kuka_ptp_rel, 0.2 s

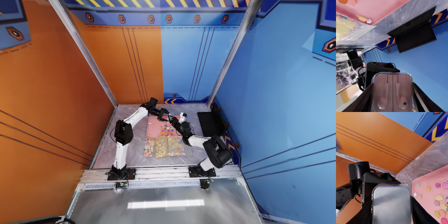R joints 30 87 33 54 -4 66, 375 -76 221, 83 56 -2, 21 -34 -91, 56. L joints -27 127 114 -45 63 -103, 383 -62 216, -19 -90 -40, 87 -34 35, 59. Camera -130 -42 892, 65 -2 -76, -3 -100 0

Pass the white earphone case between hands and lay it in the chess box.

R: PTP_REL {A1 -0.01, A2 0.01, A3 0.03, A4 -0.12, A5 0.21, A6 0.33}
R: GRIP(49.6)
L: GRIP(51.9)
